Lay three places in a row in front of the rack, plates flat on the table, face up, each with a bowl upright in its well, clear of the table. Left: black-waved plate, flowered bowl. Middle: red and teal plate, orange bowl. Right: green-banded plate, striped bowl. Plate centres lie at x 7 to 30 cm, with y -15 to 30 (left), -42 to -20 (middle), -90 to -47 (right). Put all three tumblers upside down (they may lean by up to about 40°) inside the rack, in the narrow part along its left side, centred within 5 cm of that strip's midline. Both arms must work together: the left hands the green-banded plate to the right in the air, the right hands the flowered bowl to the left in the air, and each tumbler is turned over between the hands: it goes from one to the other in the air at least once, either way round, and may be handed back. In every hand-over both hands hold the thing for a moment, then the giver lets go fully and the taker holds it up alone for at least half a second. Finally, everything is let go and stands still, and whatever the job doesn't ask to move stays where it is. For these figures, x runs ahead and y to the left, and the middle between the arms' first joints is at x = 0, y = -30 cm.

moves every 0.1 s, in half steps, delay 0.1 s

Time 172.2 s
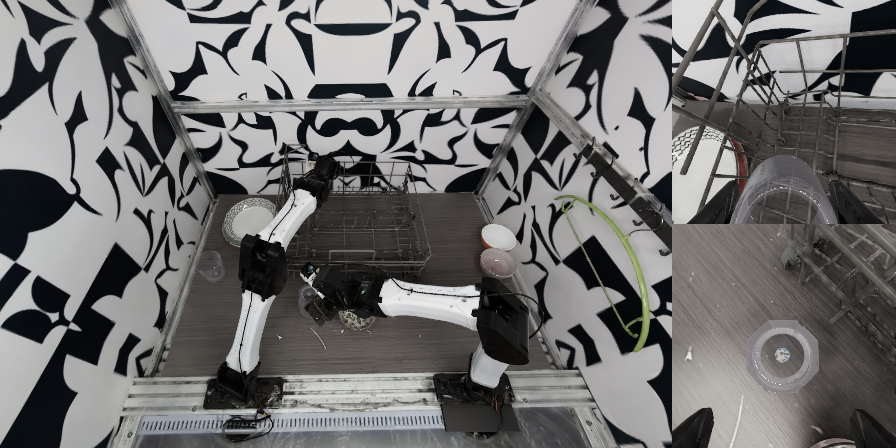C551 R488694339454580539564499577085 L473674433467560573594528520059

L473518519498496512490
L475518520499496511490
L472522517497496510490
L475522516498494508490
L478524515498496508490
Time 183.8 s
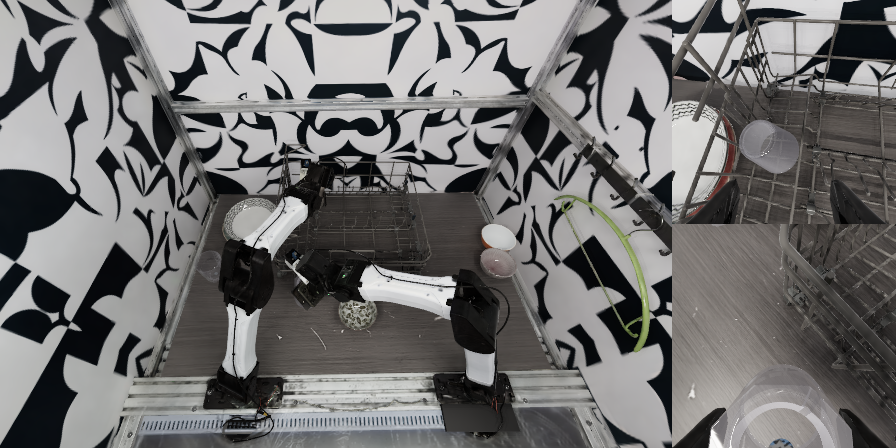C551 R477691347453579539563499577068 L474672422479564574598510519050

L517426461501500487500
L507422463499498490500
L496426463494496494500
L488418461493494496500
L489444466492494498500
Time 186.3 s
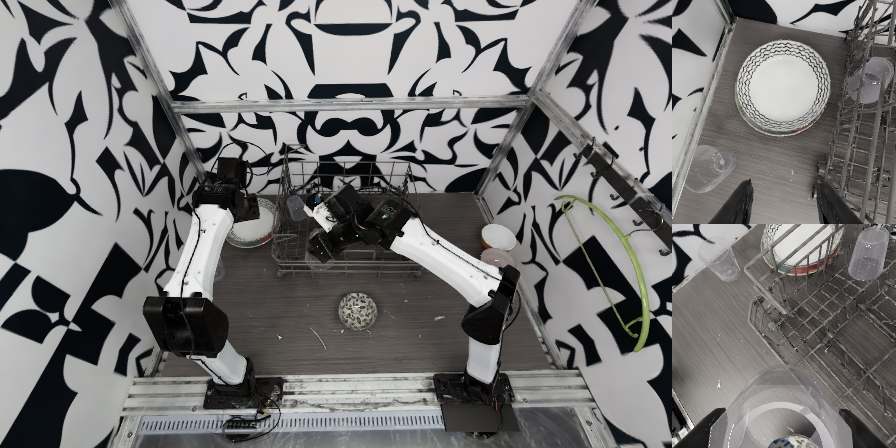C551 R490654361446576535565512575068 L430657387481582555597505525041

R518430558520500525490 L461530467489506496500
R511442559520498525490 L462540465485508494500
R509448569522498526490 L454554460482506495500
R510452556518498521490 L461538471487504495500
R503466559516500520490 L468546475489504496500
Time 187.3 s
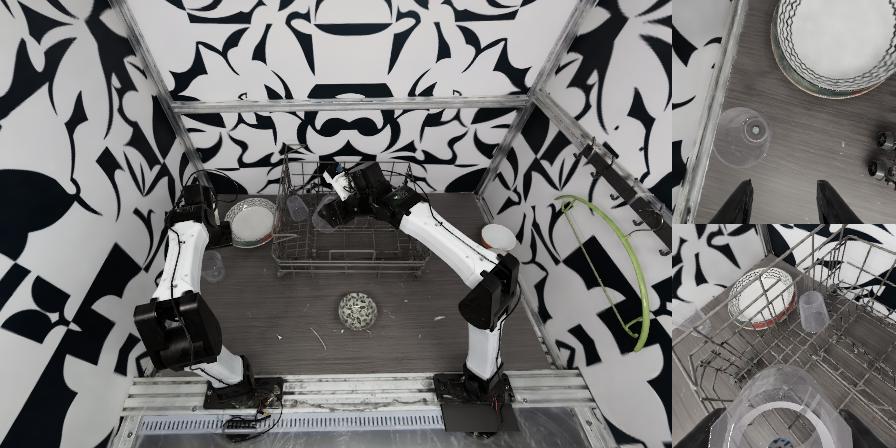C551 R495652388438561549570514571068 L412675375482590539596508526041

R463518557508498518490 L463580488483498497500
R470514550506500515490 L473570492485500498500
R465520549506500515490 L488548498489502499500
R457516552507502516490 L496524503494504499500
R449510554510500519490 L498514503
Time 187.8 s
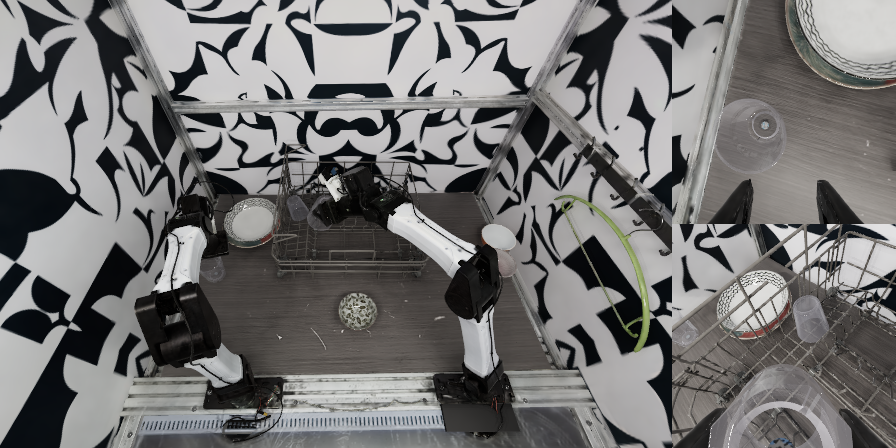C551 R490662397437559550570515570068 L407684373481592533596510527041

R441508556512500520490 L499514502
R435504555513500521490 L500516500495500497500
R432496551515500522490 L500516500495500497500
R436496544515500522490 L498514499495500497500
R440496533513500521490 L498510499
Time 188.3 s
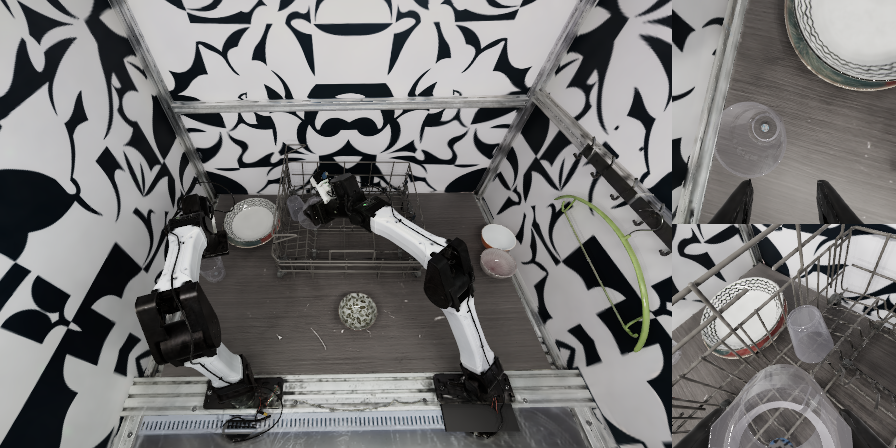C551 R481674408435554552570518569068 L406685373481593533596510526041

R448492528513500519490
R456482526512502516490
R466476520511502513490 L503498499
R472476514509502512490
R476476510509500512490
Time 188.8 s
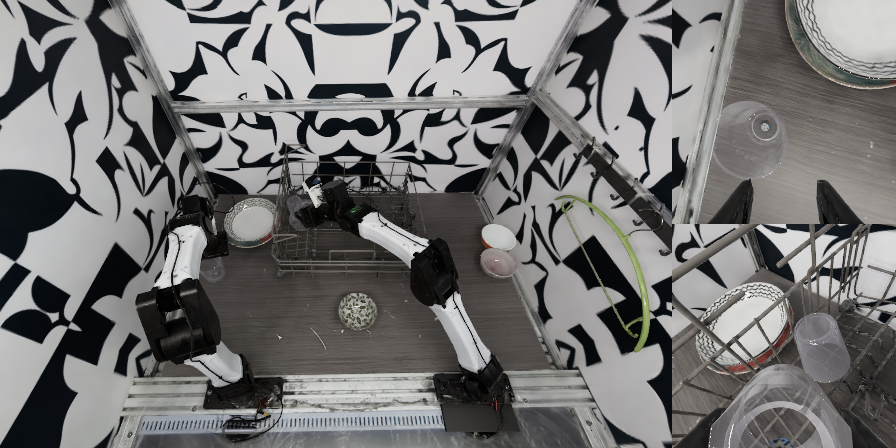C551 R473681411432551553569520569068 L406686373482593532596510526041

R476480510508500511490
R479482509508500509490
R479486509507500508490
R480484507507500508490
R480482507507500508490
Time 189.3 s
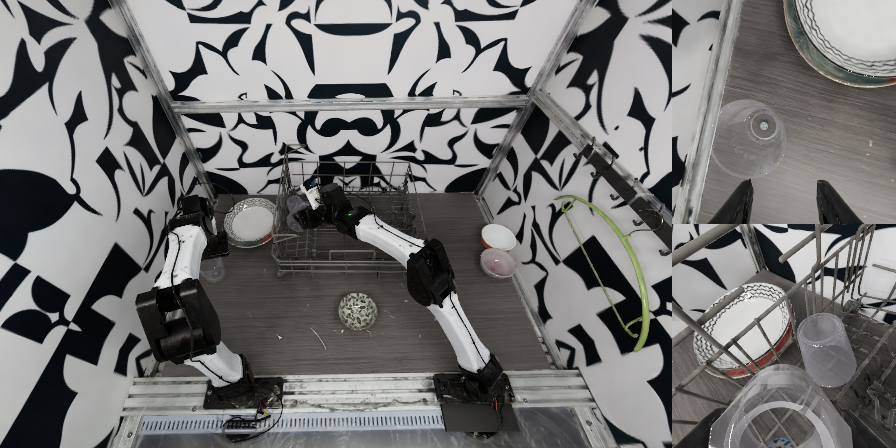C551 R471683411432550554569520569068 L406687373482593531596510526041

R483476506507500508490 L499496502
R486470508508500509490
R487466507508500509490
R489468508507500508490
R490470506507500508490
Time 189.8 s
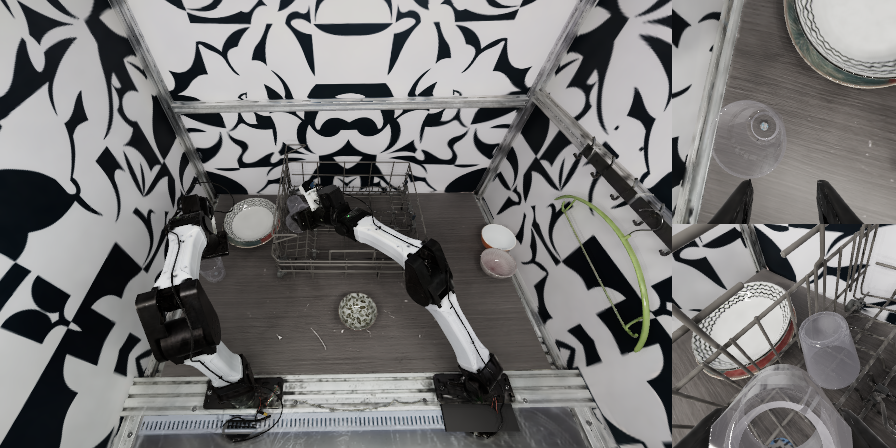C551 R470684412432549554569520569068 L406686373482593532596510526041

R490470506507500508490
R491472504505500507490
R492478502504498505490
R495486502
hold
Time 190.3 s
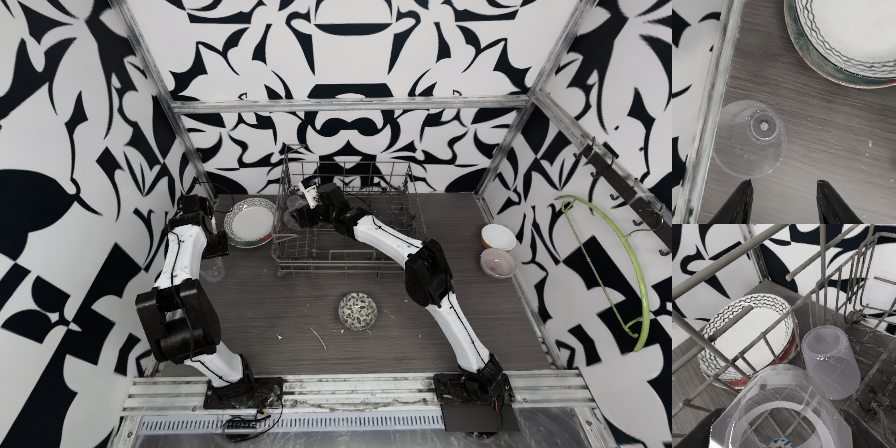C551 R469680413430545556569520570068 L406686373482593532596510526041

R500508500
R501510498
R501508498
R501504498
hold
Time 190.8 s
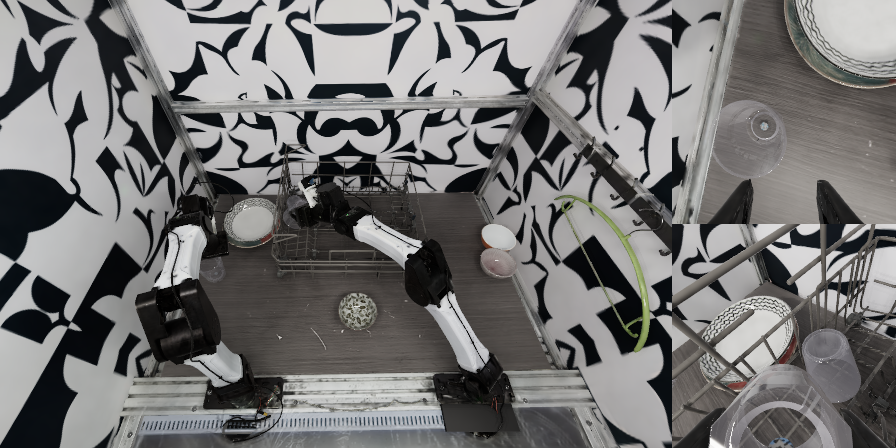C551 R469681413430545556569520570068 L406686373482593532596510526041

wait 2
R500510491 L498530508
R500518484497498498490 L493558517
R500518484 L494558515
R501522487 L491572516
R499518493 L488572521
R497522496501502494490 L488572525
R492520498503504486490 L489570524
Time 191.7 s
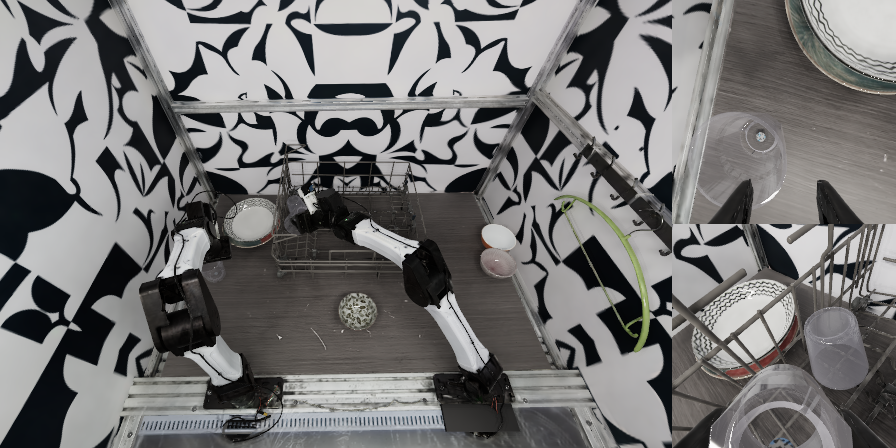C551 R469688411431548554569520570068 L405697376482594530596510526041

R488520498502506476490 L492560523
R488530498500506468490 L492554523
R496532495497506473490 L494540515
R500530488496502479490 L498528508
R503528483494500485490 L501516503502502501472
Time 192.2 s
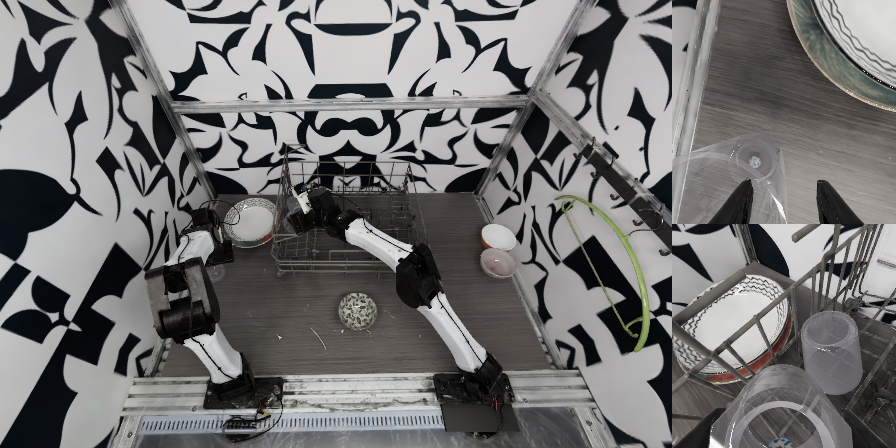C551 R466689412438553558573511568068 L403706379482593531596510526041

R502520488496498491490 L502512501500502500472
R503512495498500495490 L502514497500500500484
R504510497 L502514497
R504508497 L502514497
R502508497 L502510497
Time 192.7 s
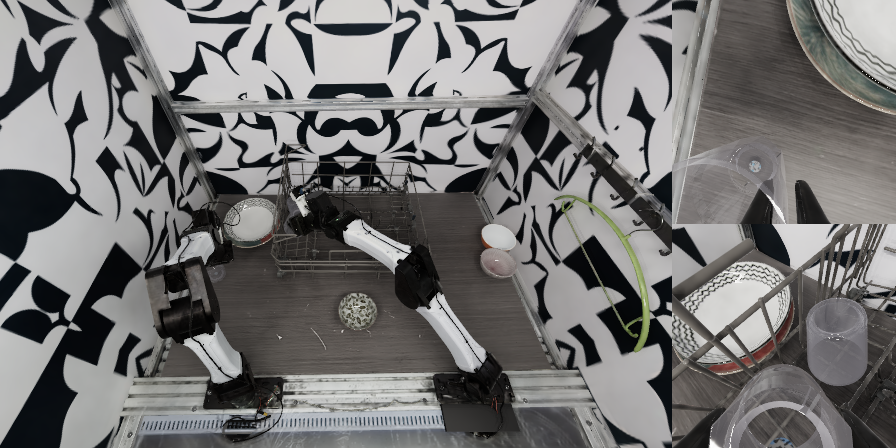C551 R466691411440556557573510568068 L403707380482593532596510526013

R502506497 L501506498
R501506498 L501504498
R503504499 L502504497
R503504499 L502504497
R503504499 L502504497498500499488
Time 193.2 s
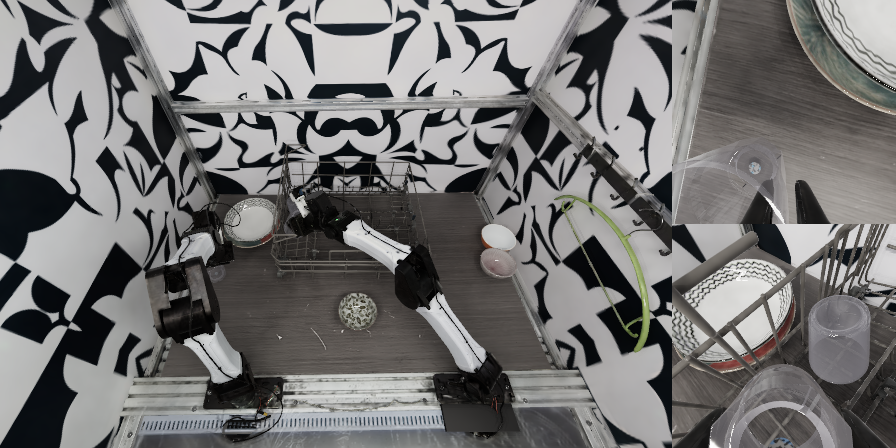C551 R466691410440557556573509568068 L403707380481593532596510526013

L502502497498500499488
L501502498498500499493
R503498504 L501502498498500499493
R503496504 L501502498498500499493
R501496503
R502496501
L501488498
R502496501 L501472498
R500496500 L502452497
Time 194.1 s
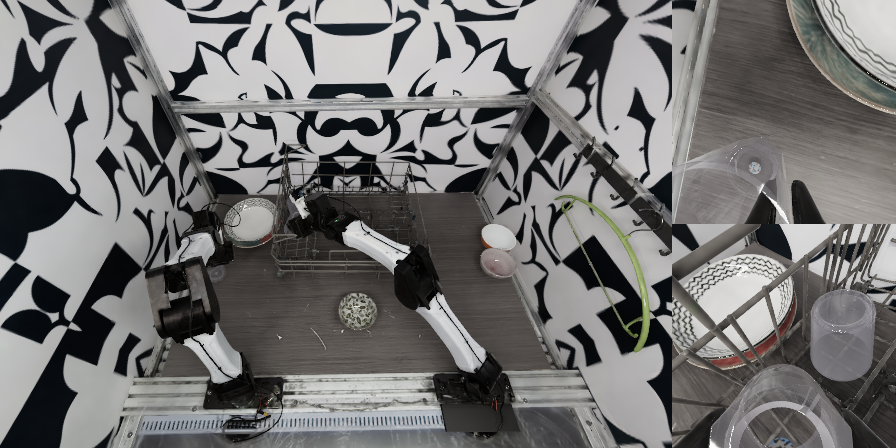C551 R466692410440558556573509568068 L403707379482593532596510526009

R500494500 L500434500
R500494500 L495422509
R500494500 L496420511508500502493
R500494500 L495426509510500503493
R500494500 L496430507509500505493
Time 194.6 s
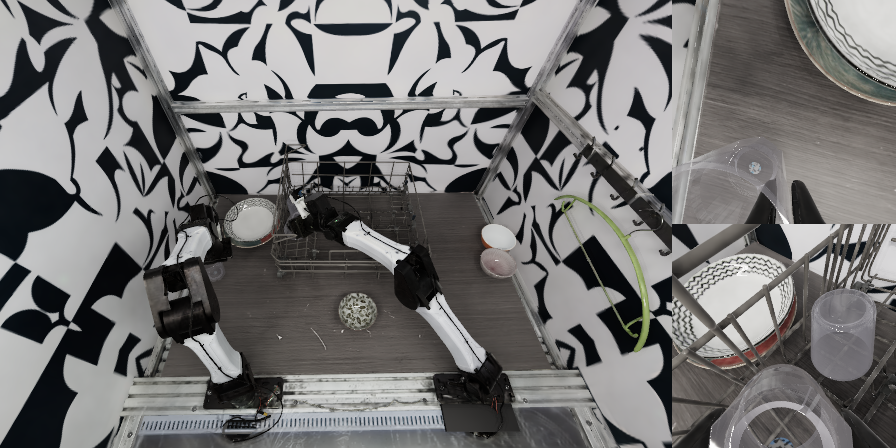C551 R466692410440558556573509568068 L404702378484595527596509526009

R500494500 L494434506510500506493
R499494502 L494430510513500505493
R499494502 L494430510513500505493
R499494502 L493426512515500506493
R499494502 L493426512515500506493
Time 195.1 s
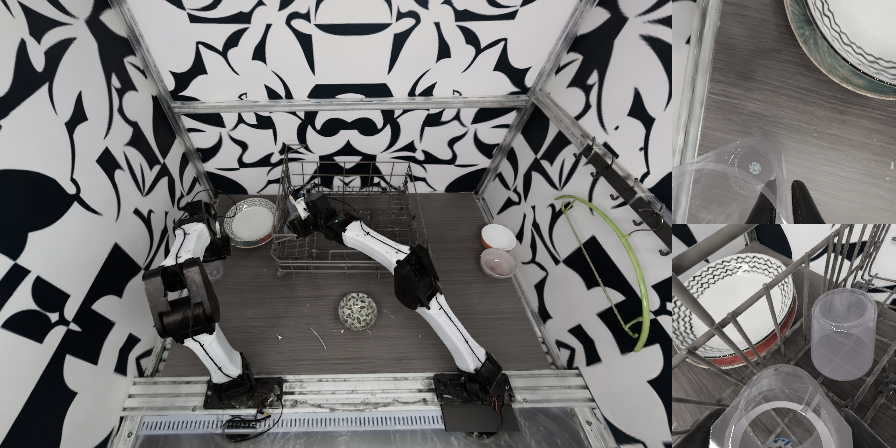C551 R466692410440558556573509568068 L404699378485596525596508525009

R499494502 L493432512515500506493
R500494500 L491438511515500506493
R500494500 L491444511515500506493
R500494500 L493446512515500506493
R500494500 L490444513517500507493
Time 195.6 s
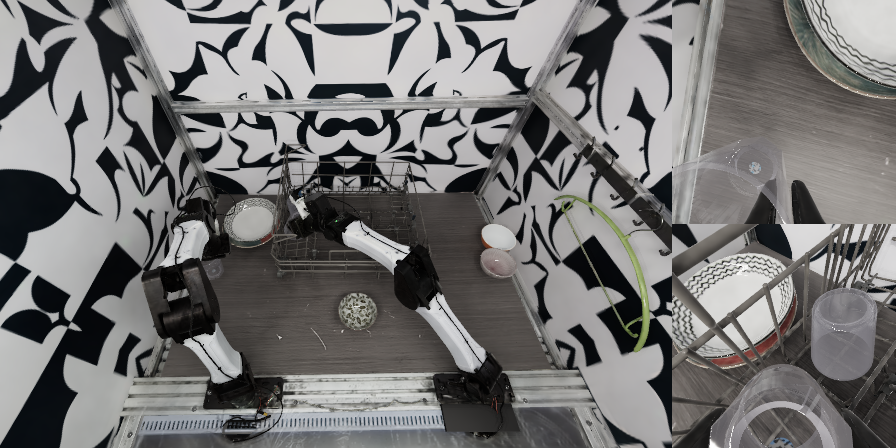C551 R466692410440558556573509568068 L404697378485596525596508525009

R499494502 L492444514517500507493
R500494500 L492450514515500506493
R500494500 L492466509510500506493
R499494502 L495490504
R500494500 L498506499
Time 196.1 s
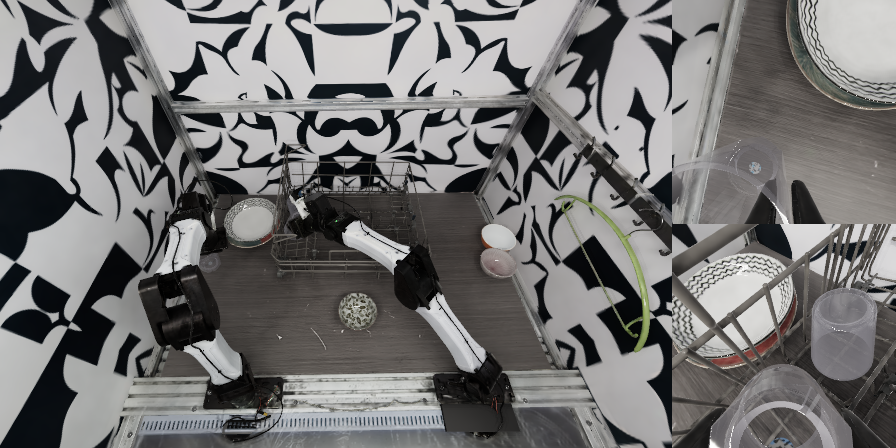C551 R466692410440558556573509568068 L403689379483593532596509526009

R500494500 L498508499
R500494500 L498508499
R500496500 L500508500
R500496500 L500508500
R500496500 L500508500
R500496500 L500508500
R500496500 L500508500
R500496500 L500508500
R500496500 L499508497
R500496500 L499506497
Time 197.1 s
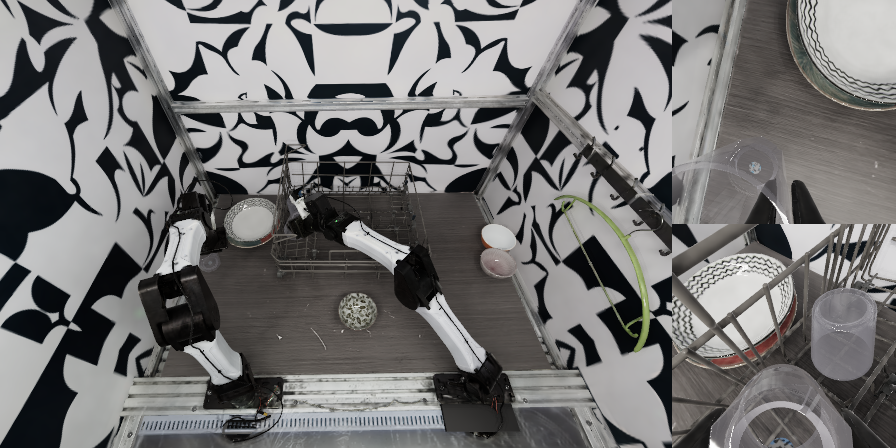C551 R466692410440558556573509568068 L403690379483593532596509526009

R500496500 L501506498
R500496500 L500502500
R500496500
R500496500
hold
R500496500500500500519 L523486488504500489493
R500496500500500500519 L548470476508498477493
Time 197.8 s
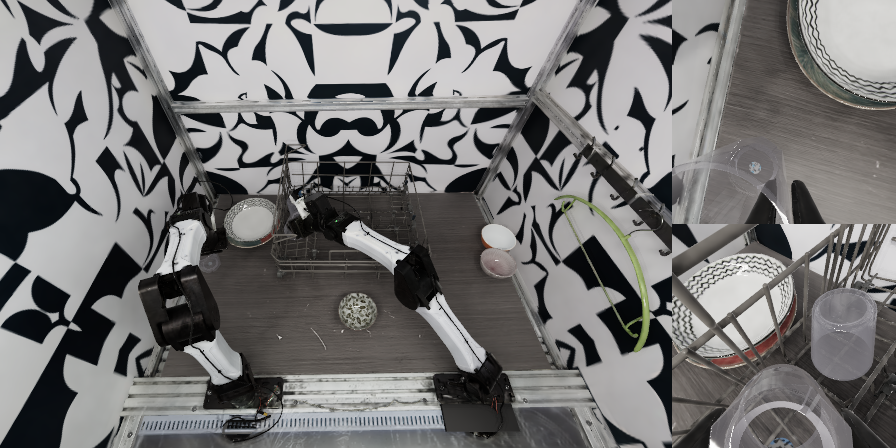C551 R466692410440558556573509568068 L403690379483593532596509526009

R500496500500500500517 L563460466512498470493
L577440461516496463493
R499504502 L584430458518496460493
R500508500 L584436460517496457493
R500510500 L589444456516498456493
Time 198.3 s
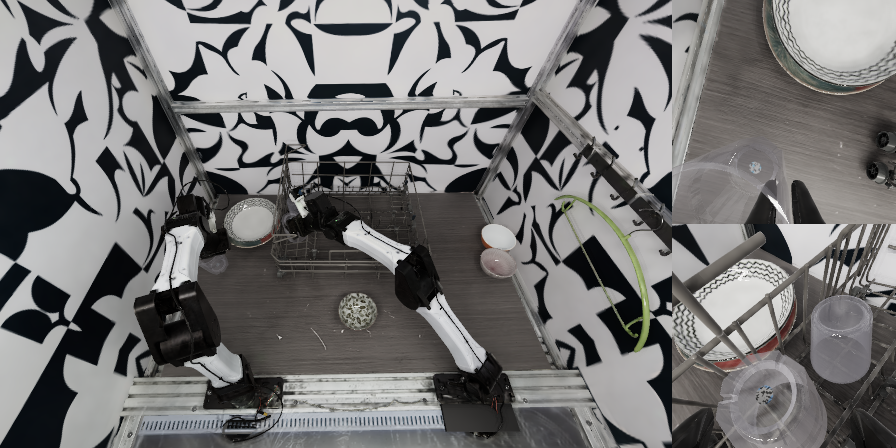C551 R466690410440556557573509568085 L411683374495592539596494528009

R501518498 L594448454515498453493
R503518499 L593448456514498455493
R513508489 L595442457515498453493
R524496477 L595438457517500454493
R533488470 L592442458515500453493
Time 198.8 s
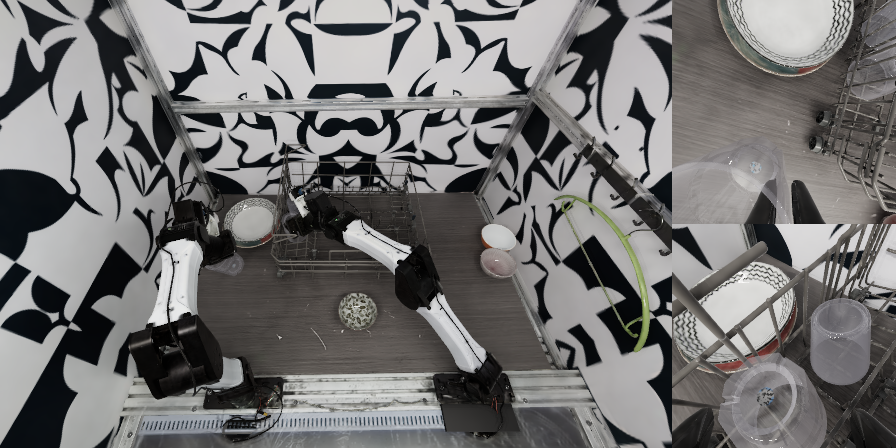C551 R466691409440557556573509568085 L424675367513587547591471529009

R533462470 L595442457515500453493
R533442475506500506500 L595442457516500452493
R532446476505500507500 L592444460515500453493
R541448477500496512500 L592442462516500452493
R550452476496494516500 L594438468517500450493
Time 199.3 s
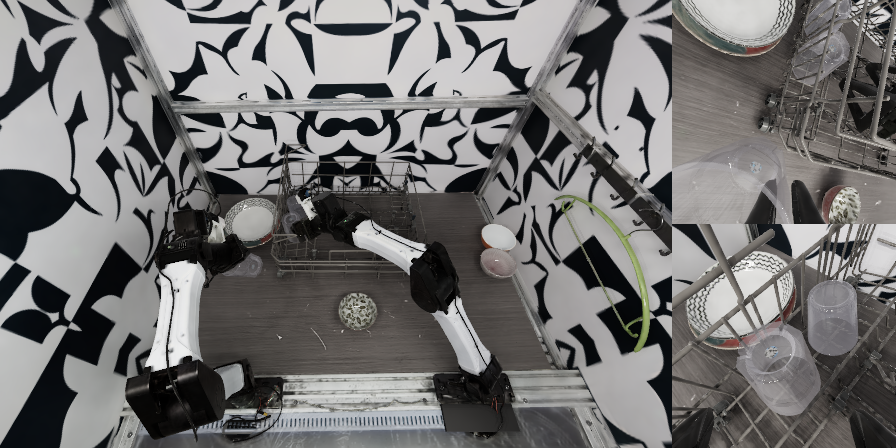C551 R473685402441559555573509568085 L438666360530578556582449526009

R550460480492492518500 L585444475517500454493
R550452480490488526500 L588440478520500452493
R548444476486484533500 L590438482521498450493
R540456474485484531500 L581444486521500454493
R540450470483482534500 L584438490522498453493
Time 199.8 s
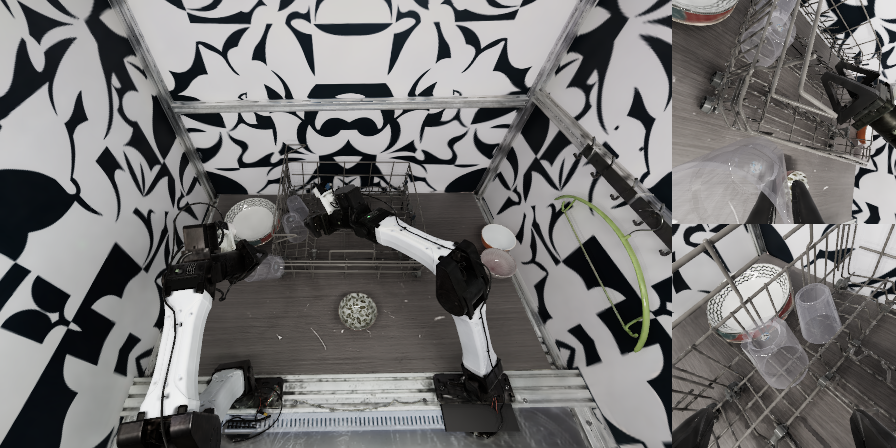C551 R486676399433555550569521569085 L453660354546564562567430523009

R540448465481480538500 L585436495524498449493
R534462464481480533500 L574442496523498455493
R538456462480480535500 L572436499524496454493
R542454455478478538500 L571430503526492453493
R533466454481480533500 L563436506524494458493
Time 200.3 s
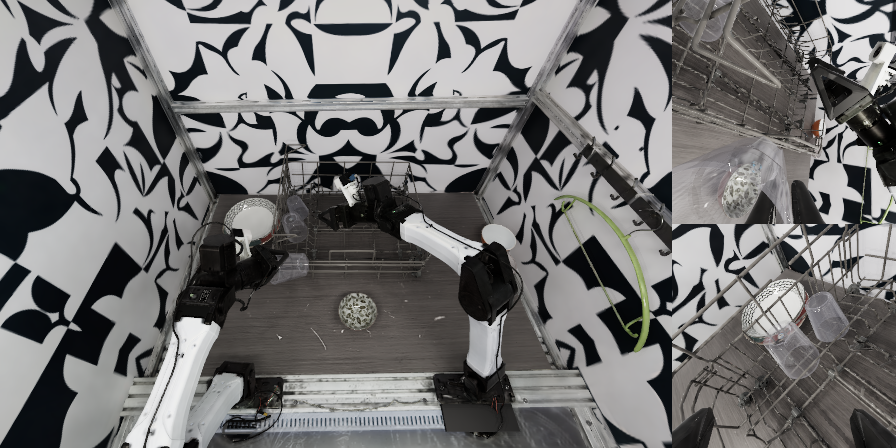C551 R496666396420545541559540570085 L468656351559546566548414517009

R537462450480480535500 L563430506525490455493
R539458444479478537500 L565422507527488451493
R531468449482480531500 L555428504527488456493
R538464445480480535500 L556420502529488452493
R540462437479480537500 L557412505532486447493
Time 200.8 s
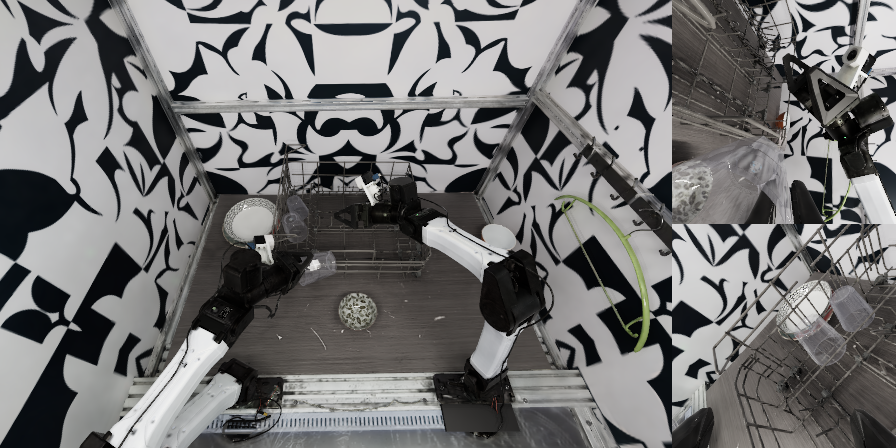C551 R505659389410532531544559568085 L484653349567528569530405510008

R535472442480480532500 L548416504529488452493
R538464441480480532500 L552414502528488449493
R540460437479480537500 L553410504529486445493
R535472442481482530500 L546418500526488450493
R542470438480480532500 L521426500521490459493
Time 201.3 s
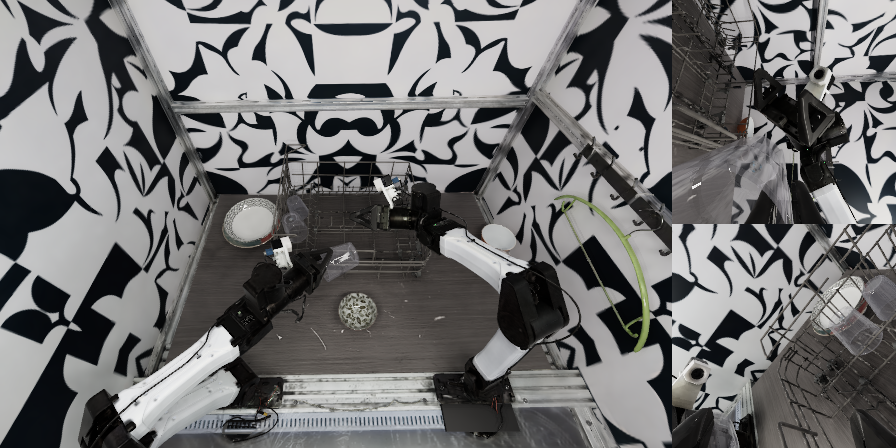C551 R514653379404517521527574562085 L498649348568508573510400501008

R543464435480480535500 L492426502519488467493
R539472439483482530500 L485432503517492473493
R538472432482482531500 L489448499514496480493
R535472426482482531500 L491458495511500485493
R537480422483484530500 L495464493510502487493
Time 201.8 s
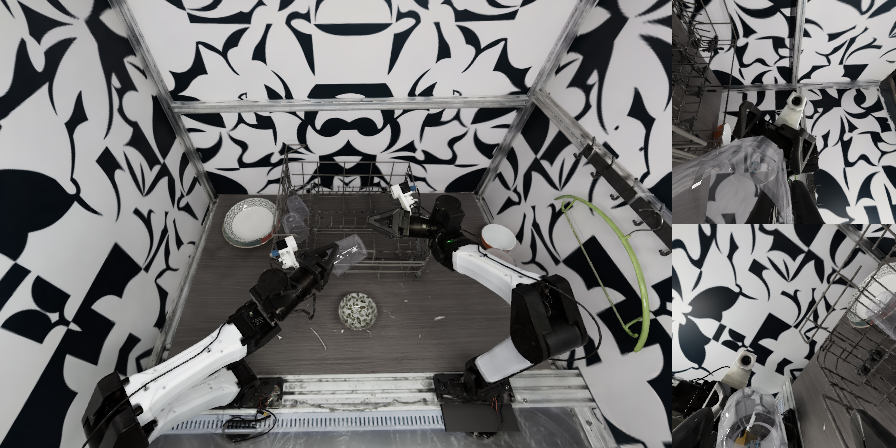C551 R522648369401500514507585553085 L499644349565497576499400496008

R522490428488488521500 L495470493506502490493
R510496437494494515500 L498476492505502491493
R501504445497496510500 L498486495
R498512458497498505500 L501494498
R494518469495500504500
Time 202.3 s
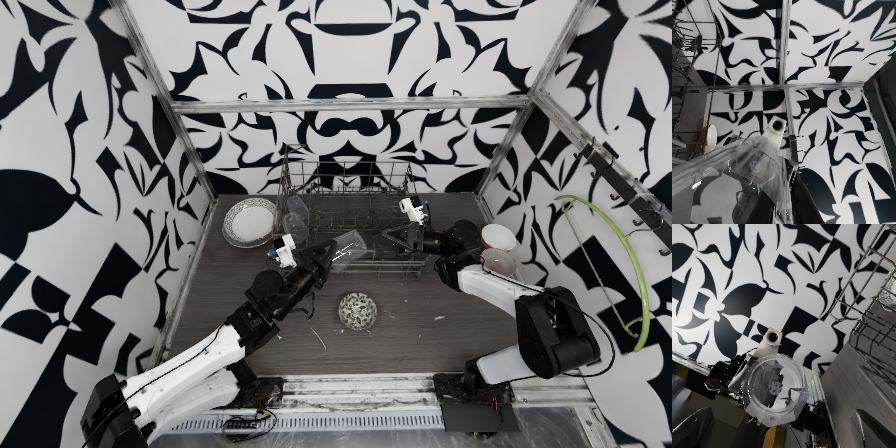C551 R525646357401489509495588547085 L499639348564490576494400493008

R497522477494502503500
R497522480495504502500
R496520482495504502500
R496520482495504502500
R495522484495502502500
